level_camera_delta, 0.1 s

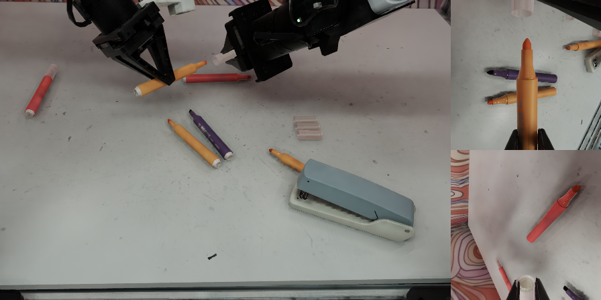R 17 320 521, -50 64 58, 42 77 -49, 14. L -78 312 448, 56 82 -15, 57 -50 -65, 14. Camera 411, 2 71 70, 100 -3 0

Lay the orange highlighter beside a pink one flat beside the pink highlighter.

R500497500500500500486 L500500500500500500486
